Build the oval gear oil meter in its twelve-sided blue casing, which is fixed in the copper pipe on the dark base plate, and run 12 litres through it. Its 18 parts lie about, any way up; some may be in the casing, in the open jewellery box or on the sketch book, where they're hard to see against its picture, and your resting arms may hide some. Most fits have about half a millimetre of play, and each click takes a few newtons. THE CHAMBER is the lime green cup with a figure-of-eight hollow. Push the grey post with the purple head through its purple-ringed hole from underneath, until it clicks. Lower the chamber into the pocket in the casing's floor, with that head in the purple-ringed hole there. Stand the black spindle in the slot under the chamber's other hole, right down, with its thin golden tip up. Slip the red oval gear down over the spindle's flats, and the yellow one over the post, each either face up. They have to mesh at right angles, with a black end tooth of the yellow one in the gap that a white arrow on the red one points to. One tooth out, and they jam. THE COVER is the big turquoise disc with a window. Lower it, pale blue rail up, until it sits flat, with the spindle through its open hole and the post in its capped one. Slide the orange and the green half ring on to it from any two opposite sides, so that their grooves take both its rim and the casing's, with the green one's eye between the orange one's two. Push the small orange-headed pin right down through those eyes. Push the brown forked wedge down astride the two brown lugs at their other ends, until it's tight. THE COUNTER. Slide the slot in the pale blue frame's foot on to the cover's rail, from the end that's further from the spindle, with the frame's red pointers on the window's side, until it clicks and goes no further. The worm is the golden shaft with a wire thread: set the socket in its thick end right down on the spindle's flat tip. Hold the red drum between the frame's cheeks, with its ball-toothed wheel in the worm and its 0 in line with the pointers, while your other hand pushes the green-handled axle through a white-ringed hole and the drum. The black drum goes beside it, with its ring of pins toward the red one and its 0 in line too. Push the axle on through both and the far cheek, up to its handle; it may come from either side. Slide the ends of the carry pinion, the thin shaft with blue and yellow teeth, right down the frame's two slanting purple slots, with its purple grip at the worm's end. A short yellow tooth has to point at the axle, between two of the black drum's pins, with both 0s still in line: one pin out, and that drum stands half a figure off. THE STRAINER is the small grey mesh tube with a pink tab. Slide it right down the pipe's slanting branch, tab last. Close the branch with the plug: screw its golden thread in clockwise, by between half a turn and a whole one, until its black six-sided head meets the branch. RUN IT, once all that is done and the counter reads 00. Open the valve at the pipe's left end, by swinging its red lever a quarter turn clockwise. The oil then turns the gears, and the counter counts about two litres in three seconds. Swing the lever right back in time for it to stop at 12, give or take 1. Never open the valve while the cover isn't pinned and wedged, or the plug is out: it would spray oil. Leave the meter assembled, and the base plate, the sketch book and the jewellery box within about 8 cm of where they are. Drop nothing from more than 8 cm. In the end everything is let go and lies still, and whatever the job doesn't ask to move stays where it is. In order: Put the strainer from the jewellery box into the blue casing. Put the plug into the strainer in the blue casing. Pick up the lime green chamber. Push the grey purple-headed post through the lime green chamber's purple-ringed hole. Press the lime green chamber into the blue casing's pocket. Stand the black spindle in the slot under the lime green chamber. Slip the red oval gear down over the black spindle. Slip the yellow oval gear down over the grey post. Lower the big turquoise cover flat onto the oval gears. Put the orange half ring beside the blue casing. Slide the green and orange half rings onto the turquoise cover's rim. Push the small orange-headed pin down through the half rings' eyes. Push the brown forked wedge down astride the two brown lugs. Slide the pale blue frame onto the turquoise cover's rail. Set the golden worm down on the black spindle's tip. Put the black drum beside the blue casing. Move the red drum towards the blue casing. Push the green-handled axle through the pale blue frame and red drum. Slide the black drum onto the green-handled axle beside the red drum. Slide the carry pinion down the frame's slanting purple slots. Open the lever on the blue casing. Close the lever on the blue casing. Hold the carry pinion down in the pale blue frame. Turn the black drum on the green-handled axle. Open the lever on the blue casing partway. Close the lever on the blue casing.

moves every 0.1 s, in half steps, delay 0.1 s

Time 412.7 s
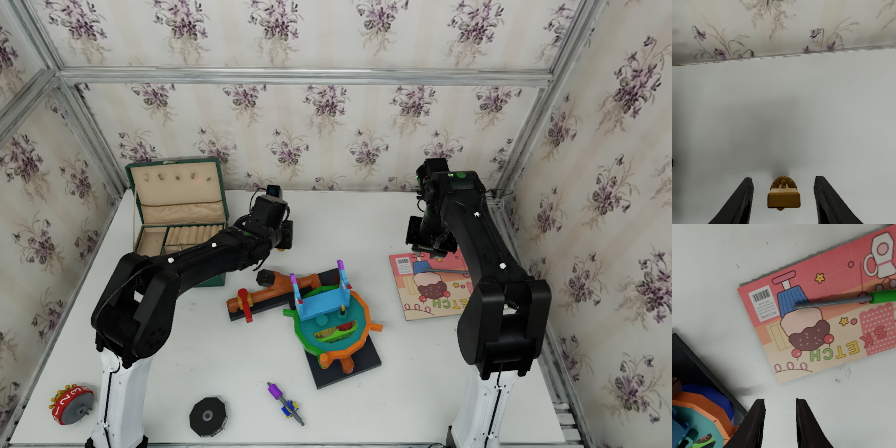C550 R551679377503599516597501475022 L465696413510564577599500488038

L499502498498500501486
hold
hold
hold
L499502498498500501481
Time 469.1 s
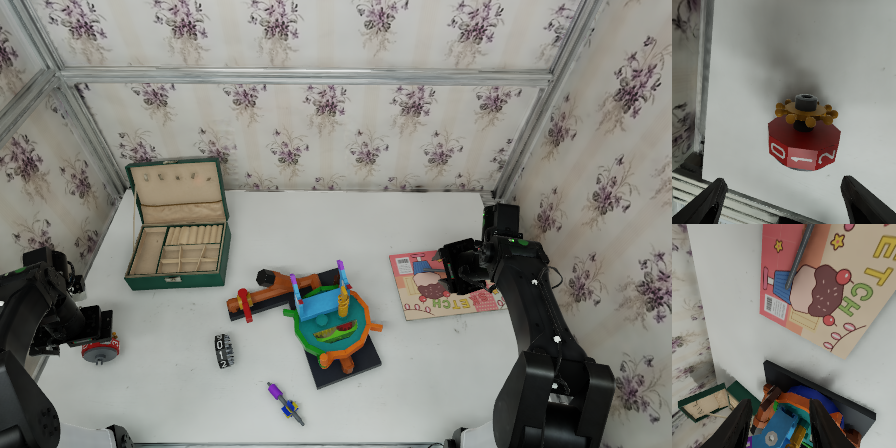C550 R557679368469583547523554419041 L372695334485599504595514530086

R573534532470526491500 L510468503528508471500
R573538529467526490500 L509474505529510469500
R570536524468524492500 L511478507529510472500
R570542519465524492500 L512490509529510469500
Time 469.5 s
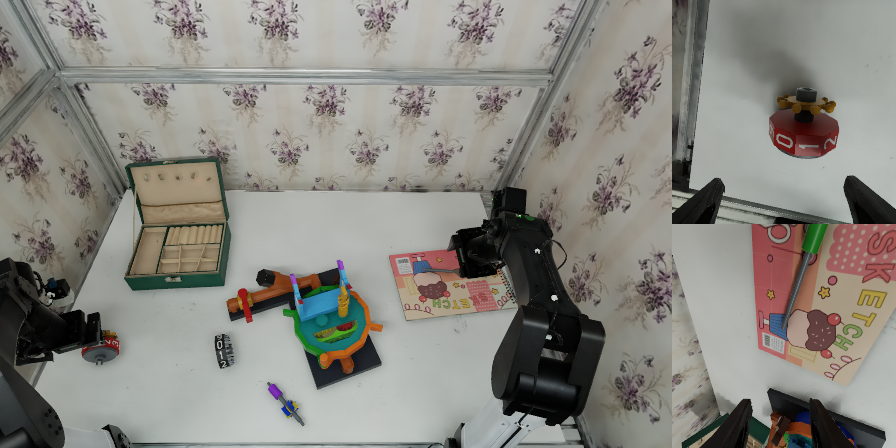C550 R568683377478589541515544412041 L370694331498599512595498531089

R572546514463526491500 L516502510531510468500
R563544509464524493500 L519510511529508469500
R565550505461524492500 L520520515529508472500
R562552497459524494500 L519524524529508475500
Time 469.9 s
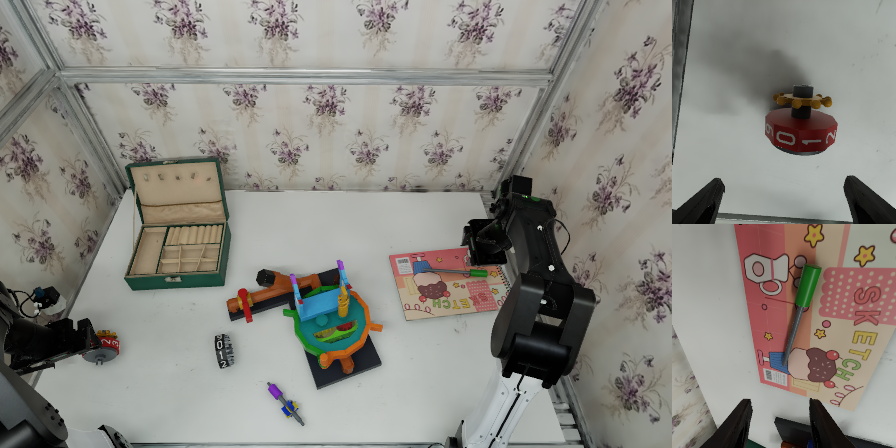C550 R579688384485594531507533406041 L370696330510597521594483530089

R556546494461522495500 L514522525526506477500
R550548486462520497500 L510508525523506484500
R540542479462516497500 L507494525520504490500
R533540477465514497500 L507488522516504495500
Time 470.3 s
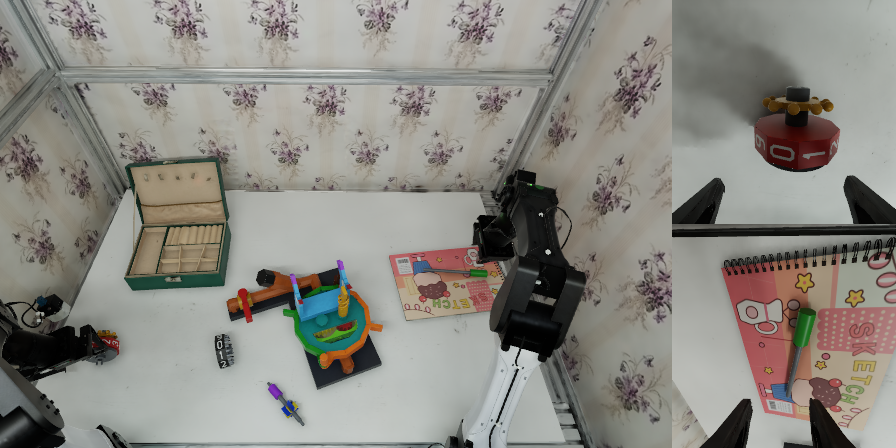C550 R588694389490597522499521402041 L371701330519594527593473527089

R526536475468512497500 L508488517513504495500
R519534470469512499500 L508490514511502494500
R517528469473510498500 L508490514511502494500
R515526470474510500500 L507490512509502495500
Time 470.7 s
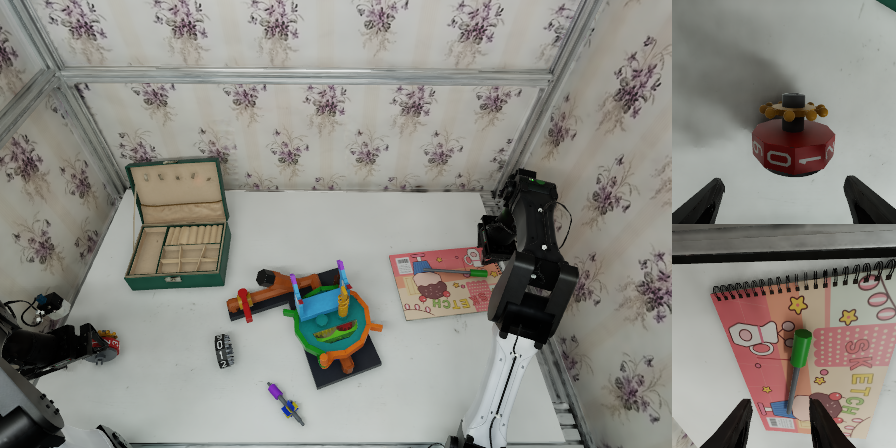C550 R592697390492599514495513401041 L371701332520593530593472525089

R513526472476508499500 L503492508508502497500
R516526475476508499500 L501494504
R515530473474508500500 L500496503
R512526473477508500500
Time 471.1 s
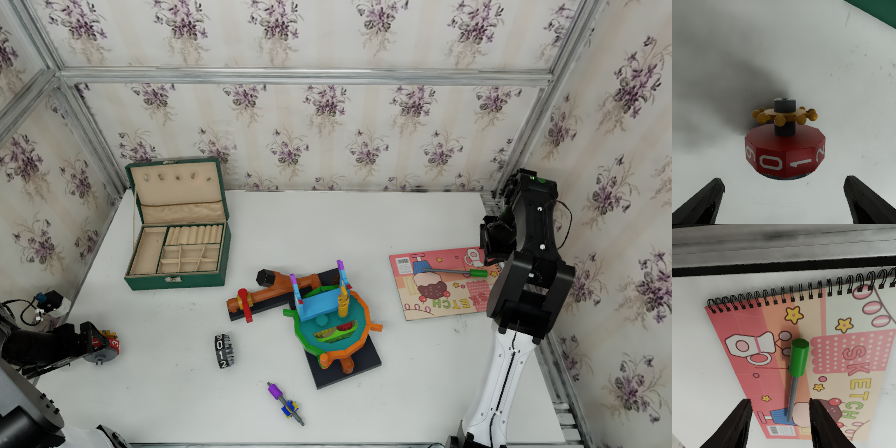C550 R594698390493599510492509401041 L372700333522592533592469524089

R507524469480506500500
R503518468480506500500
R501516472483504501500
R502516473484504500500
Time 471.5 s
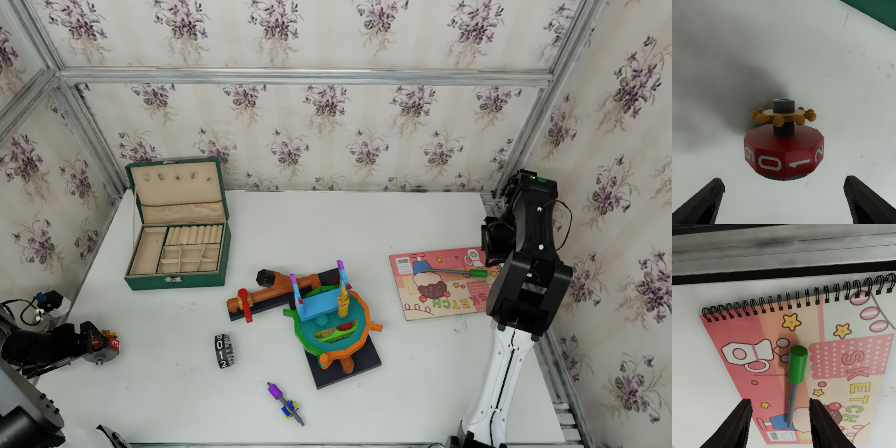C550 R595700390493600507491506401041 L372700333523592533592469523089

R500516474484504500500
R500516477487504500500
R501514482490502500500
R500508490493502501500
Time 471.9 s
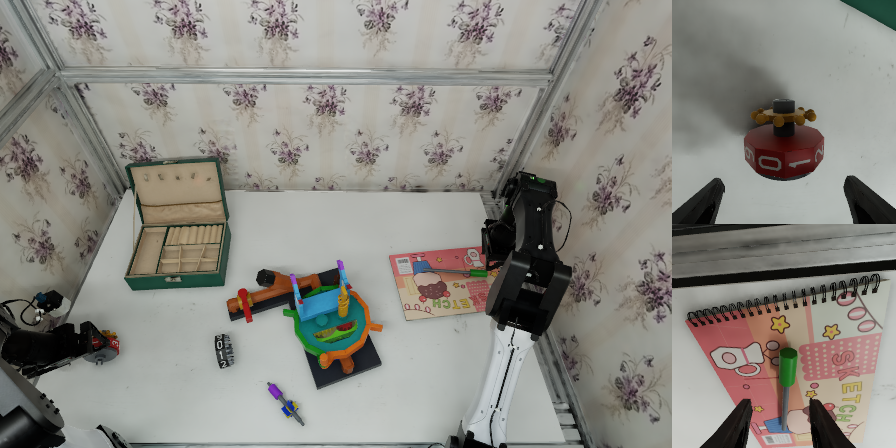C550 R595701388494600503490502401041 L372700333523592533592469523089

R499506493
R499504496
hold
R501494504
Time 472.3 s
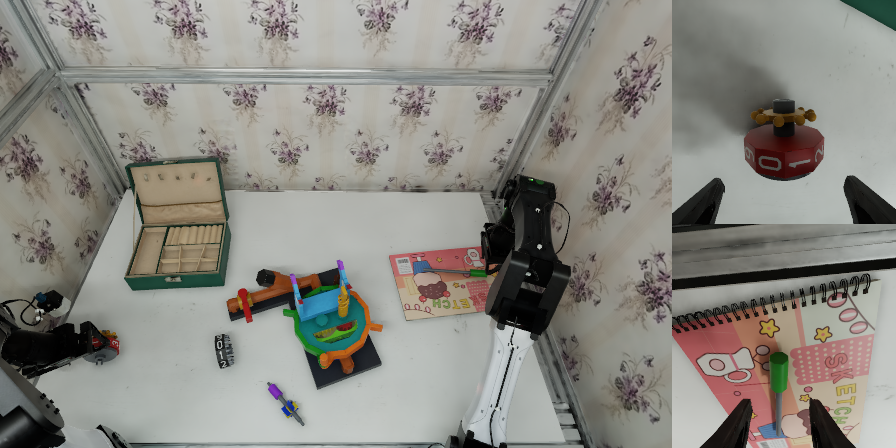C550 R595702386493600499489498401041 L372700333523592533592469523089

R501494504
R501494504
R501494504
R500494503
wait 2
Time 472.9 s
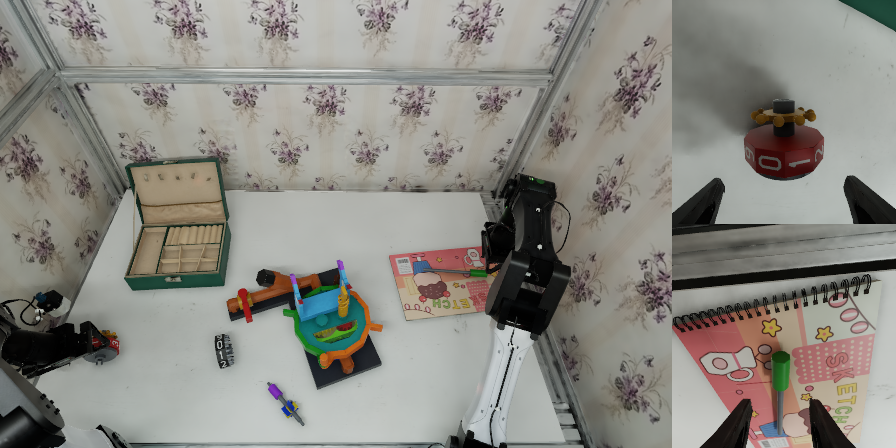C550 R595702386494600500489499401041 L372700333523592533592469523089

hold
R498516501 L502512506
R496532501499500498500 L506524511
R496534501 L507526509
R499530506 L512534506495498497500
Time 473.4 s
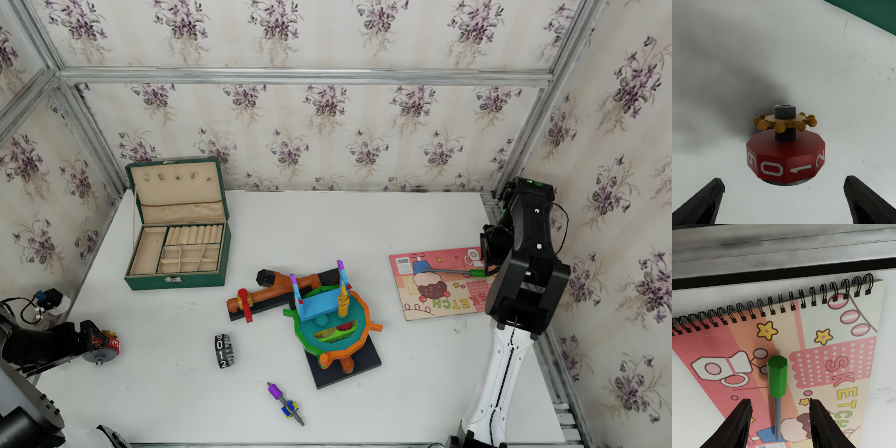C550 R595705385493600497489497401041 L372700334521591535593470522089

R503524510 L511536504493498495500
R502526509 L509538505493498495500
R502522509 L511540501492498493500
R503516508 L510540500491498495500
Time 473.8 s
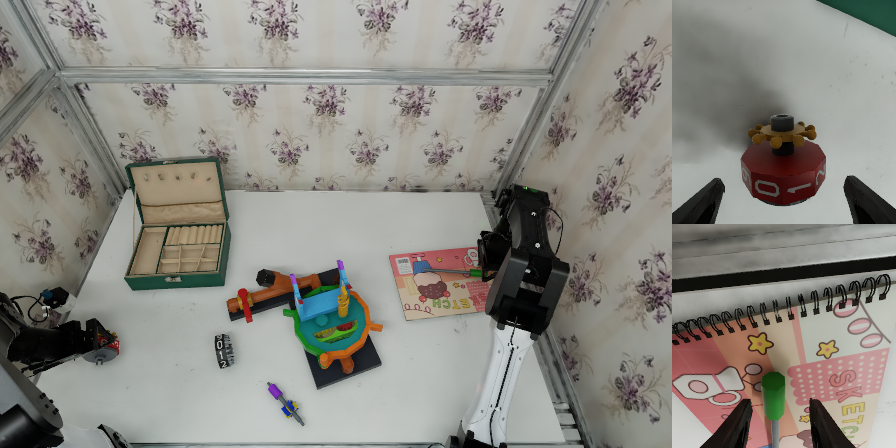C550 R595710385493600497488496401041 L372703336521591535593471522089

R502514509 L509536498492498496500
R502512506 L510534497493498495500
R502510506503500498500 L511534494493496495500
R502510506 L512534496492498493500
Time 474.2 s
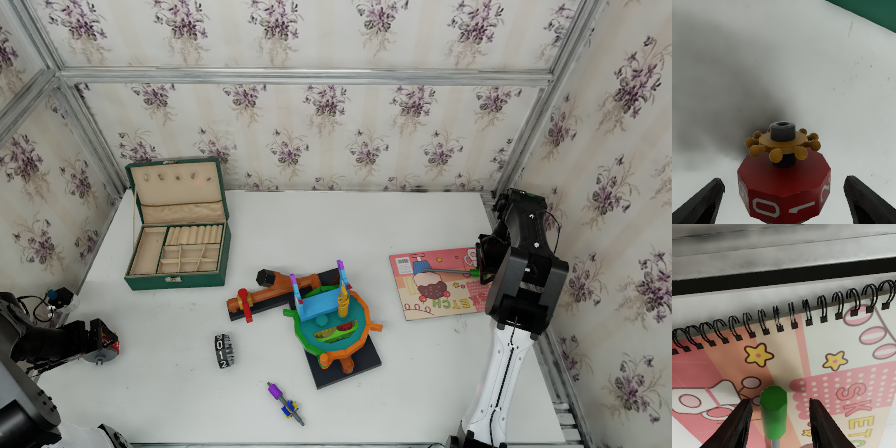C550 R595713386493600497488496401041 L373705337520591535593471522089

R502506506 L512530496492498493500
R501506504 L509526495492498493500
R501506502 L508524491492498493500
R501506502 L510524490491498495500
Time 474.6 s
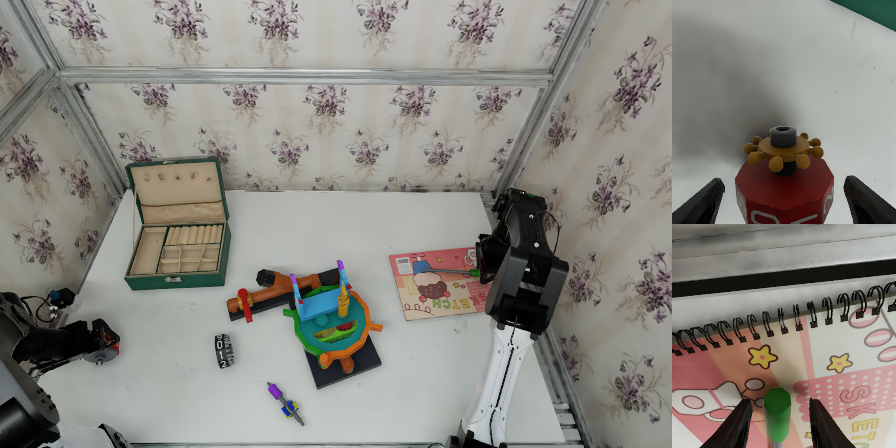C550 R595713386493600498488497401041 L373706338520591535593471522089

R501506502 L510522490491498495500
R501506502 L510522490492498493500
R500504500 L508520491493498495500
L507512492
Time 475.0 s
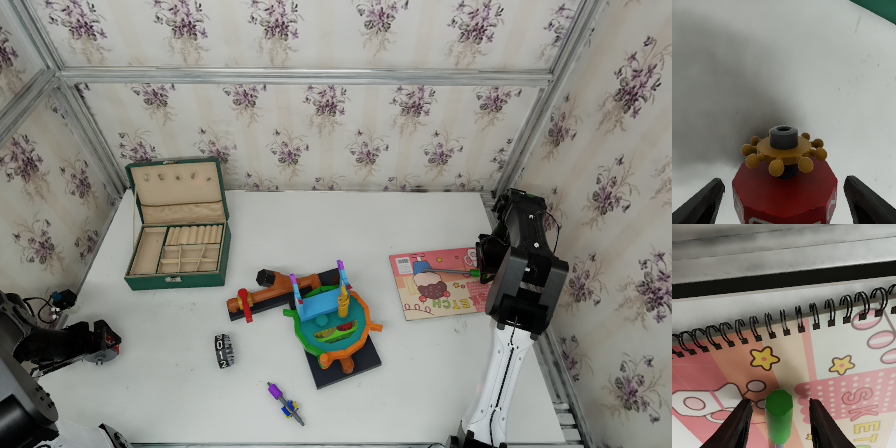C550 R595714386494600498488497401041 L374708337522592533593470523089

L503504498
hold
hold
hold
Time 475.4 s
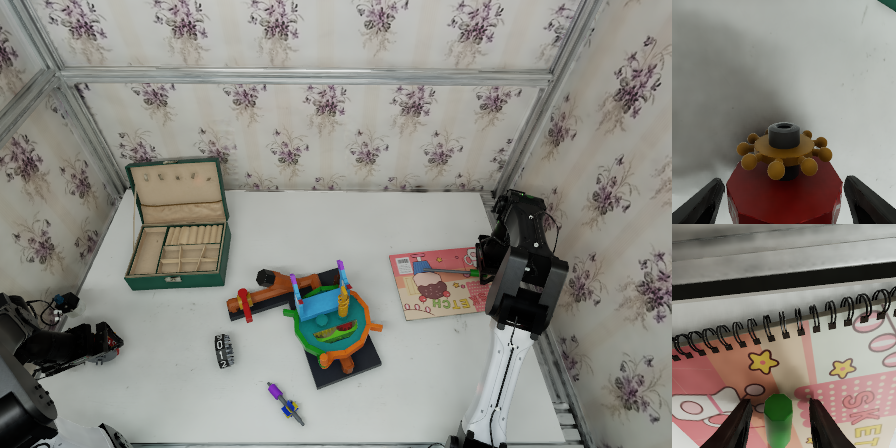C550 R595714386494600498488497401041 L374709337522592532592469524089

R498498501500500500474 L500500500500500500478
R498498501500500500474 L500500500500500500478
R498498501500500500486 L500500500500500500489
hold
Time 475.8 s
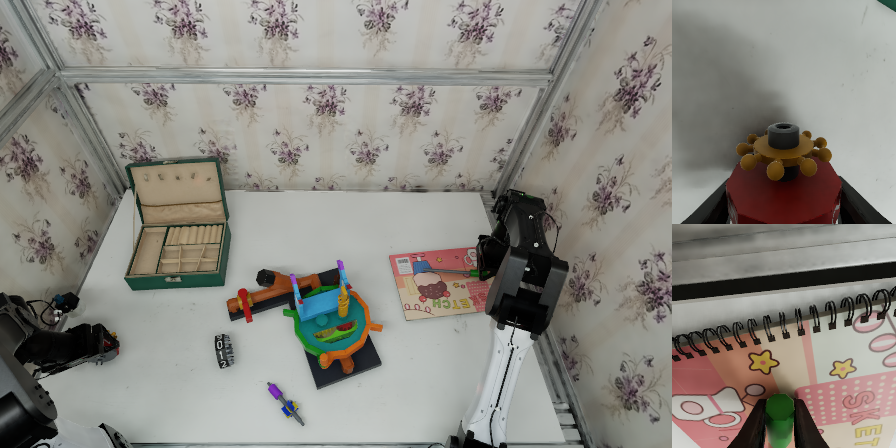C550 R595714386494600498488497401018 L374709337522592532592469524069

hold
hold
R498498501500500500482 L500500500500500500460
R498498501500500500482 L500500500500500500460
R500498500500500500483 L500500500500500500460
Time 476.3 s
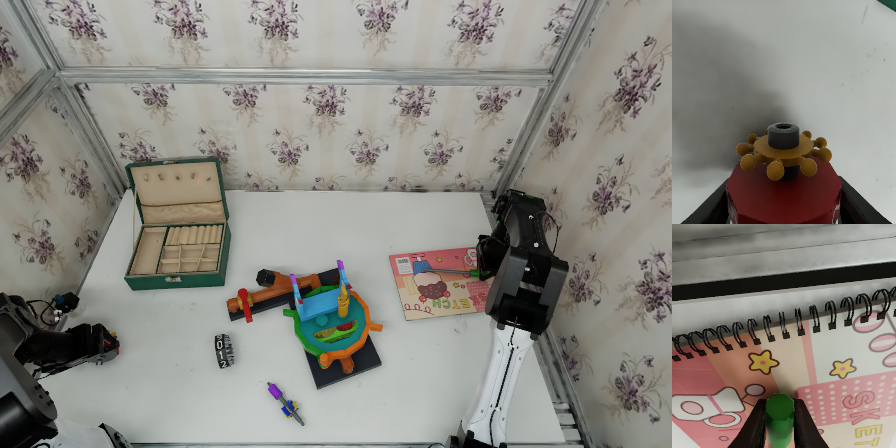C550 R595714386494600498488497401018 L374709337522592532592469524069

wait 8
R497478500 L500480500
R497458500 L500460500
R483432498500490500490 L506444501506510511490
R470420491500480503490 L509430505514520525490
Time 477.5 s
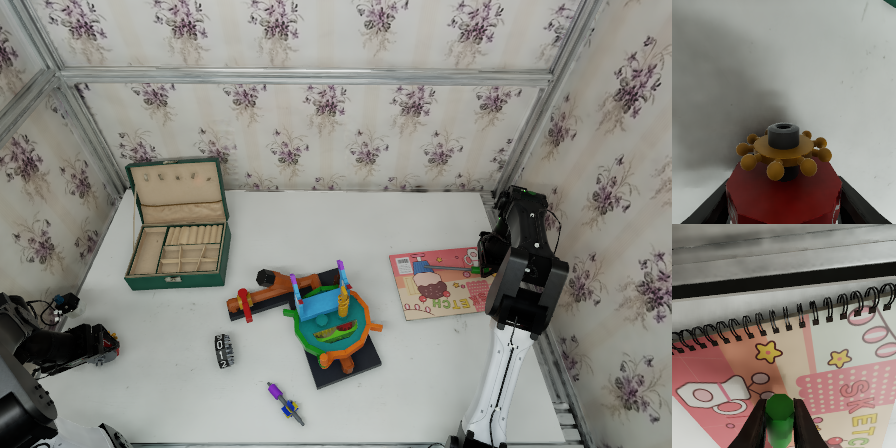C550 R596710387495600499488499401017 L374708336523592531592469524069

R437418478497470505490 L525418513522528534490
R411414471497466505490 L540416515524532537490
R401418471499468506490 L550426512519530534490
R402424472502472503490 L555436508515526529490
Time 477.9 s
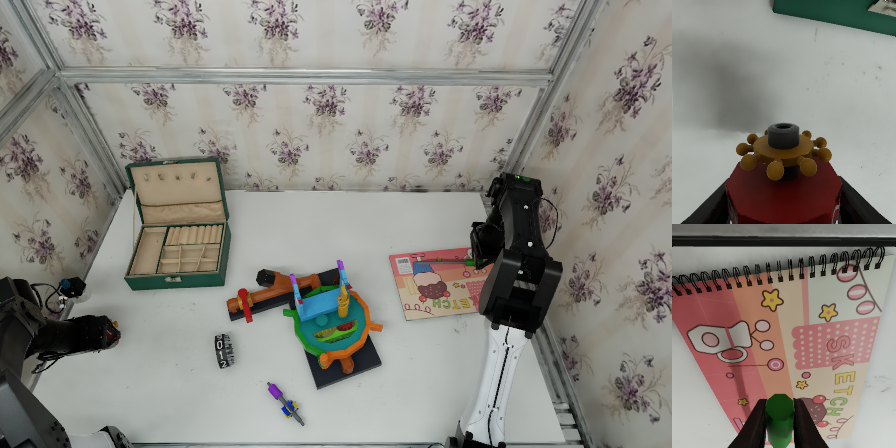C550 R587700386494600497500497400017 L379696339512591538598483509069

R414440471501476504490 L552446505511522524490
R421460470499480506490 L555446505510518523490
R421468473501482507490 L555442508513514523490
R418472473501482507490 L558436513514512525490
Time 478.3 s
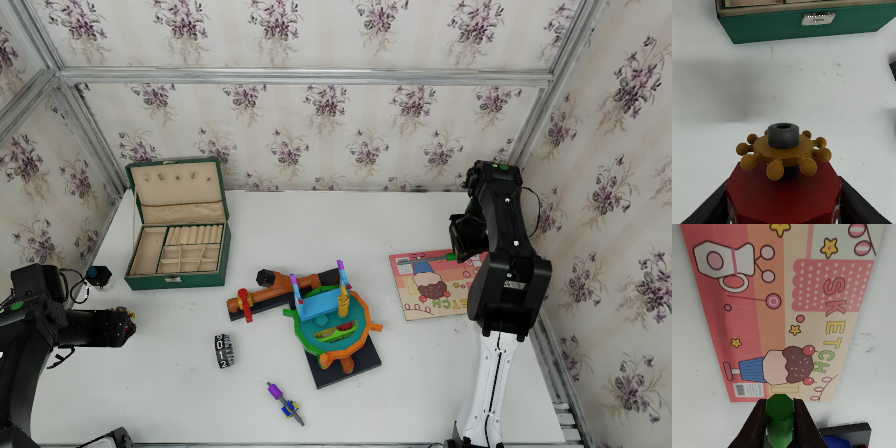C550 R573691383495600497512498401017 L390689340508591542600496492069

R440474481502488506490 L533444513515504519490
R440474481503488508490 L531440517516502518490
R437476478503488508490 L533434520518502519490
R423476474502484506490 L553424525520508522490
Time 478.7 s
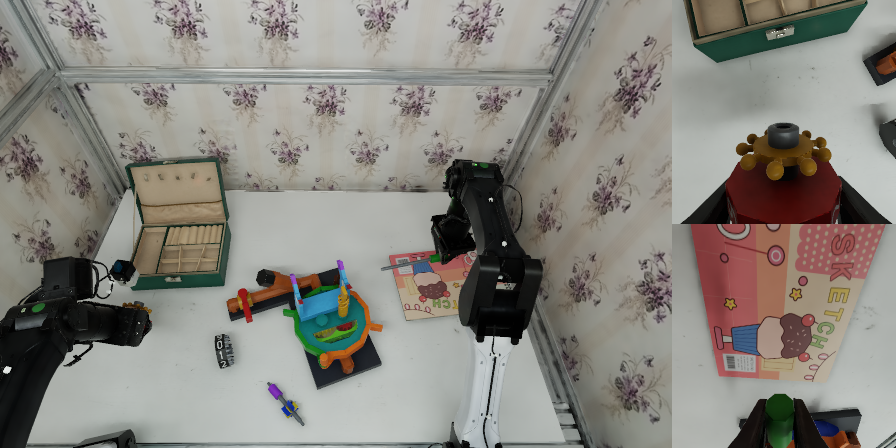C550 R562689381494600496521497402017 L399684341503590544598505483069

R437478481505488506490 L536430523520504515490
R442480484505490506490 L532432521520500515490
R452486484505492506490 L536434520521500517490
R446488484505490506490 L557426524522506518490
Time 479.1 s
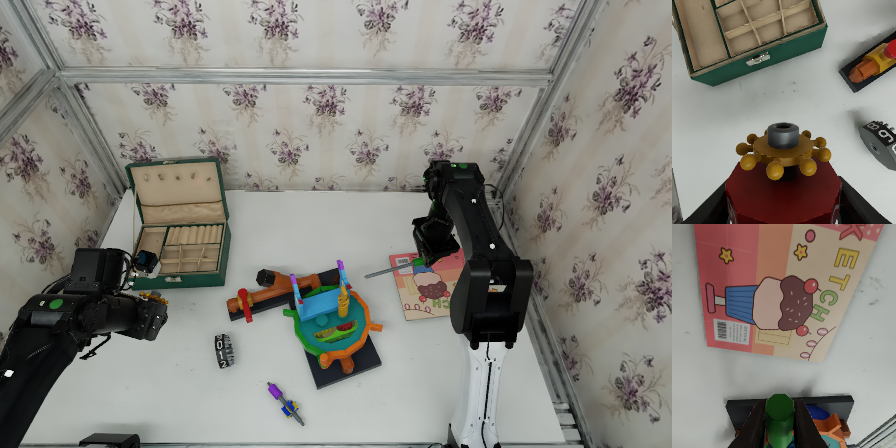C550 R552687378494600495530497404017 L409678343499588548596514475069

R457488488505492506490 L536436523520502512490
R473488495505496506490 L533440525518498514490
R490488500507500505490 L537442524518498516490
R498490501507502505490 L559434527519506518490
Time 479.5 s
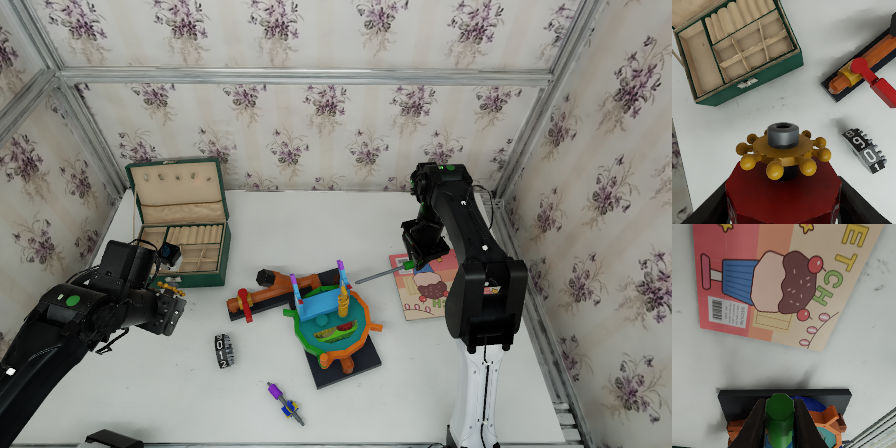C550 R546686376494600494534497406017 L418672344497585552592523468069

R498490501507502505490 L540440525520500512490
R498490501505502506490 L534440524520498512490
R498490501504502505490 L540440525520500515490
R498494501 L558434528521506517490
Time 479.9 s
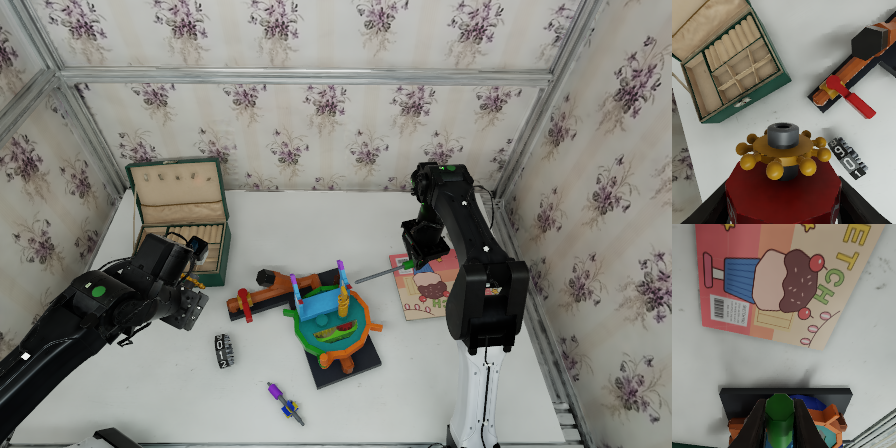C550 R546686376493600496534498406017 L428667346494583556587531463069

L540444525519502511490
L537446524520500512490
L544444524520502515490
L565438528522506518490
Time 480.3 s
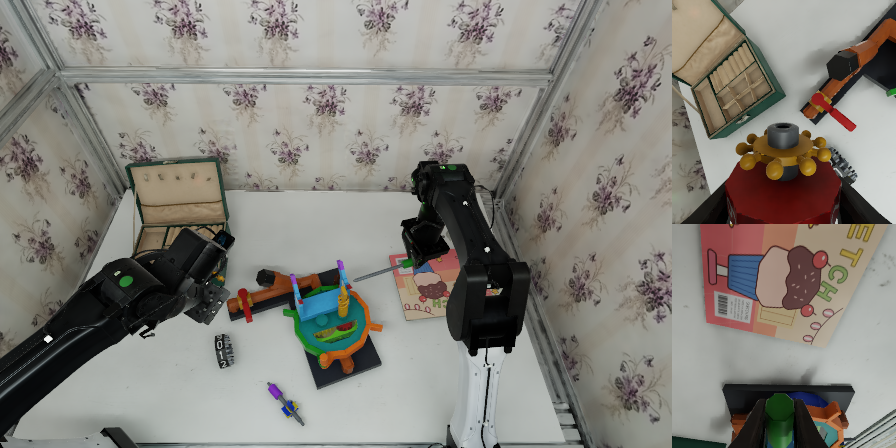C550 R545685376491600497534500406017 L438662349492580560582539458069

L544448524520504512490
L539452523521502514490
L544450524522504516490
L565442531525508519490
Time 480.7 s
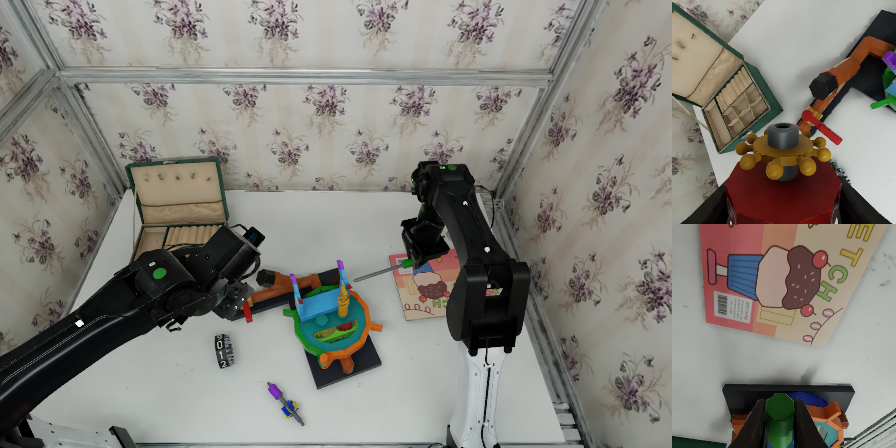C550 R545685376491600497534500406017 L448658351490576564575548454069

L550452525520506512490
L545456525520506515490
L548456526520510520490
L565454531524514521490
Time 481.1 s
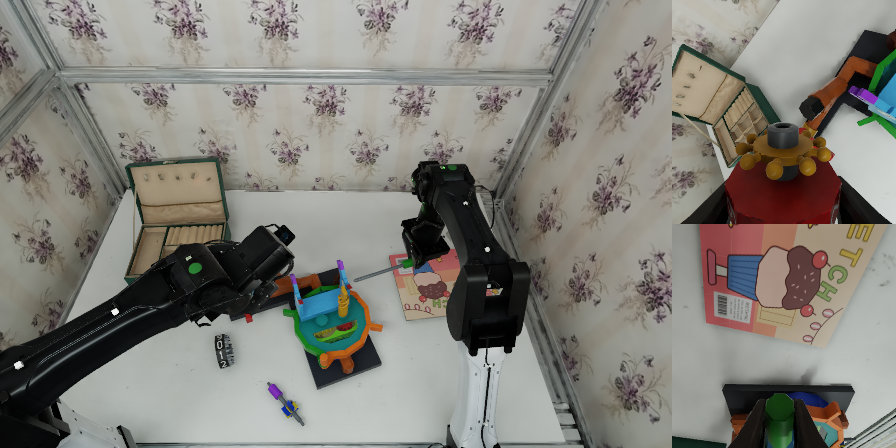C550 R545685376491600497534500406017 L459655353490572569568556452069

L578464528525518526490
L576470529527518527490
L567468531529516523490
L567476534529518523490
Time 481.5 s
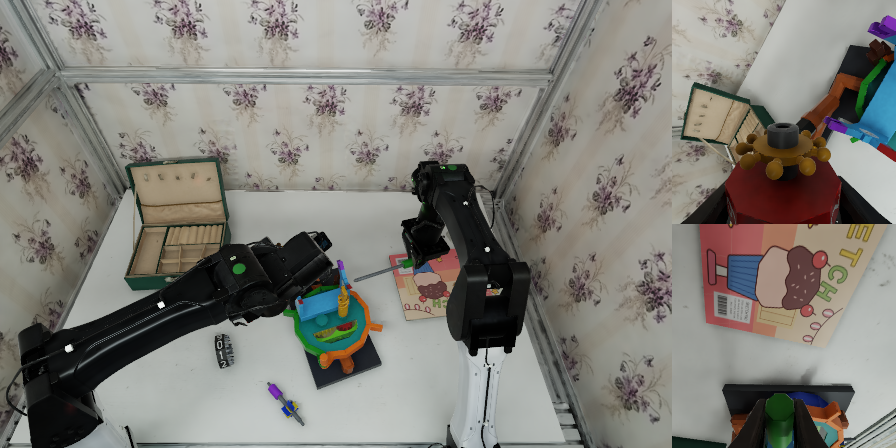C550 R545685376491600497534500406017 L472655355489566574553567448069

L570484534531520524490
L557482531529516518490
L553496529529518518490
L544508527529518521490
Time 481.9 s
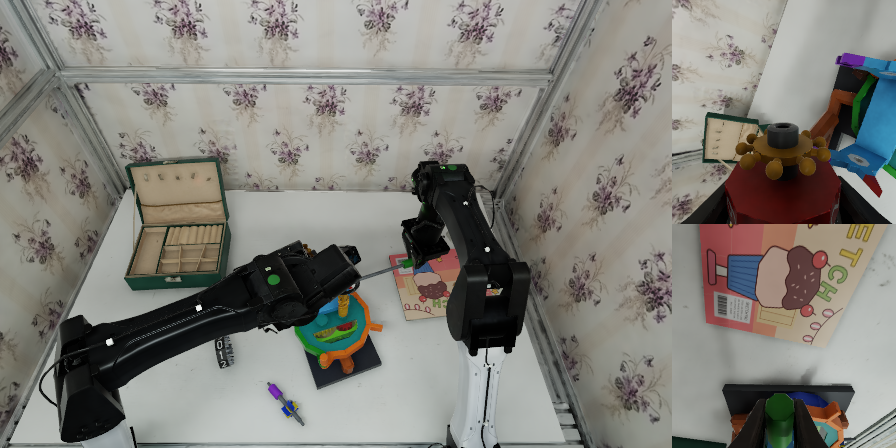C550 R545685376491600497534500406017 L482658357491559580538576448069

L540518525527516522490
L534516521525514516490
L527510522523510510490
L519504521521506507490
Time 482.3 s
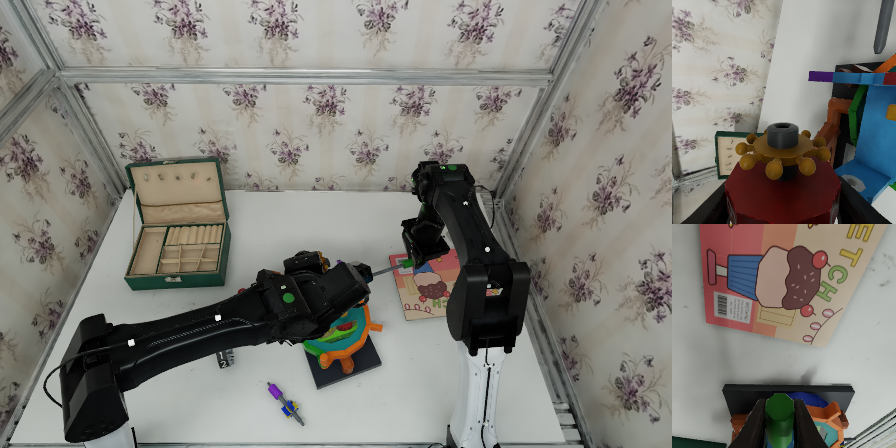C550 R545685376491600497534500406017 L487665359494553584523583449069

L516496520521504504490
L515490516520504502490
L511488514516502500490
L510488513514500499490
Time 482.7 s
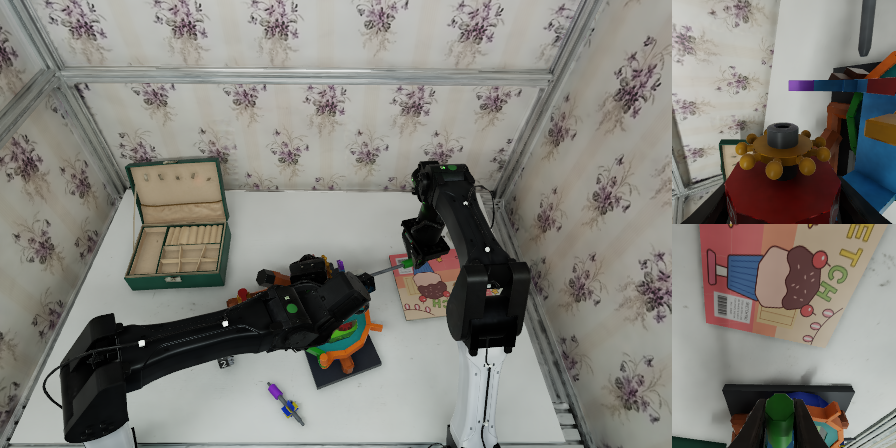C550 R545685376491600497534500406017 L489669360495550587517586452069

L507488512514500499490
L506496511514500502490
L503498510514500502490
L506488511513498497490
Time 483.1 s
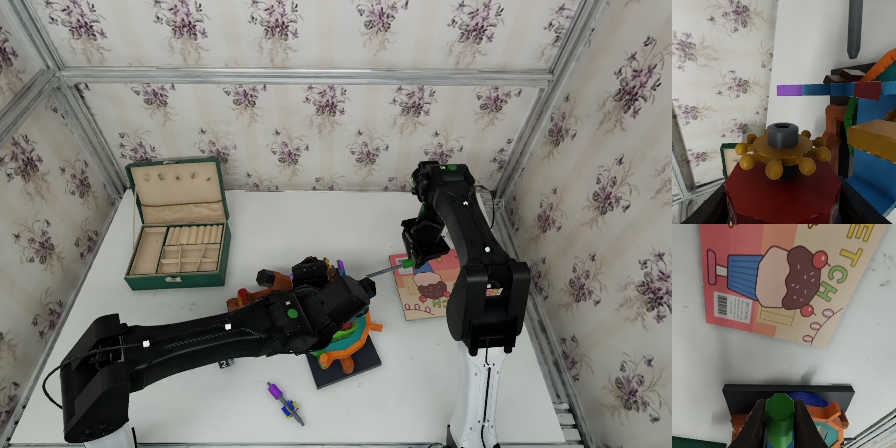C550 R545685376491600497534500406017 L489671360497548588513587453069

L504480512512496496490
L504476512512496496490
L503476510512496496490
L503478510512496496490
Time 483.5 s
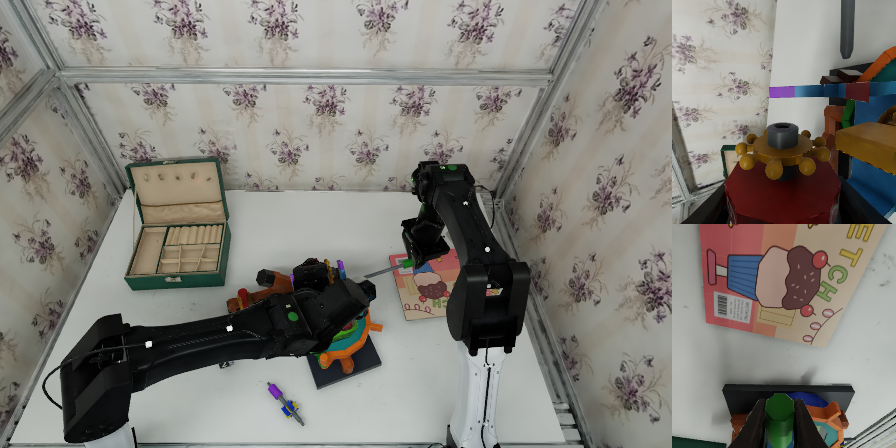C550 R545685376491600497534500406017 L489672360497547588512588453069

L502478509510496497490
L501482507508496497490
L501488504506496498490
L501490504
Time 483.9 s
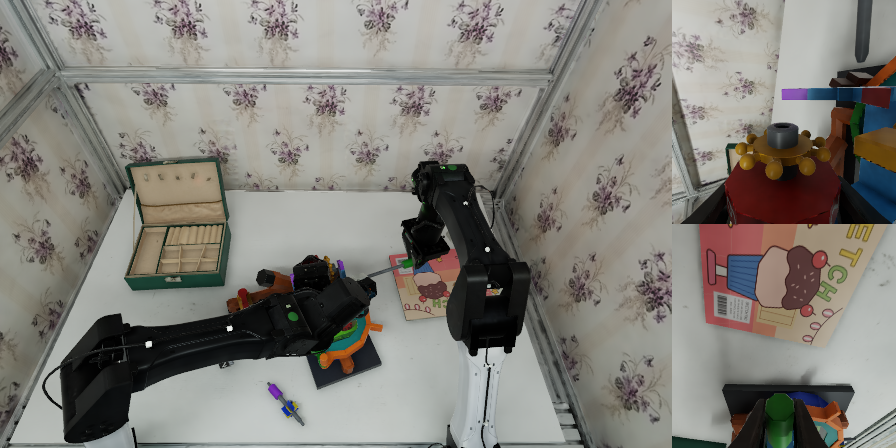C550 R545685376491600497534500406017 L489670361496544590514589457069

L502494503
L504496502
L504498502
L503496500
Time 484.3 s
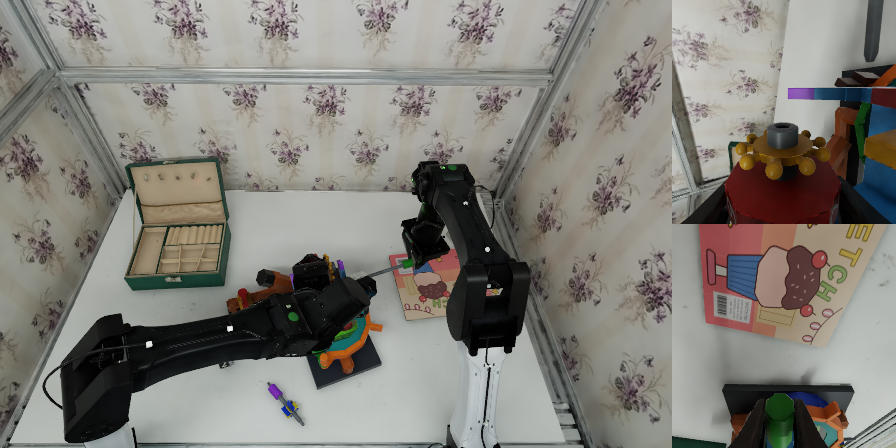C550 R545685376491600497534500406017 L489670361495543590514590458069

L503496500
L503496500
hold
hold
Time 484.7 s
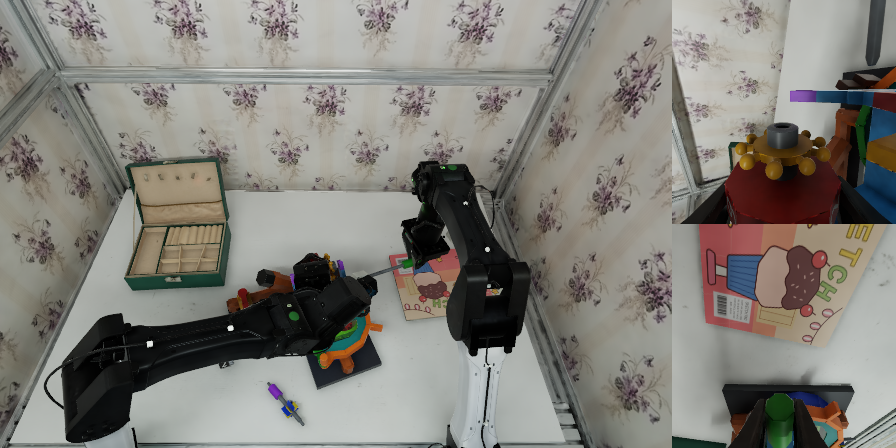C550 R545685376491600497534500406017 L490669361496543590515590458069

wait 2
L504518499
L510536497
L514550499
L513556497
L506548498
